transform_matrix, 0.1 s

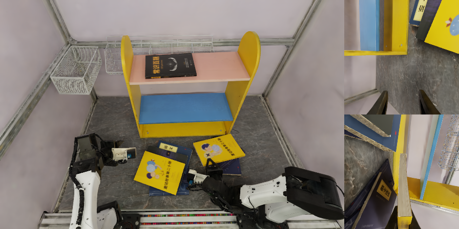R 227 -106 94, 96 6 -26, 26 8 96, 12. L 266 289 174, 70 -34 -63, -69 -5 -73, 42. Camera -134 71 872, 64 -1 -77, -2 -100 0
right matrix: -0.077 0.258 0.963 0.227 0.995 0.080 0.059 -0.106 -0.061 0.963 -0.263 0.094; gripper: 0.012
left matrix: -0.214 -0.685 0.696 0.266 -0.939 -0.052 -0.339 0.289 0.269 -0.726 -0.633 0.174; gripper: 0.042

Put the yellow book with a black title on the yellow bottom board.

right matrix: -0.050 0.213 0.976 0.231 0.999 0.019 0.047 -0.102 -0.009 0.977 -0.214 0.109; gripper: 0.000
left gripper: 0.043
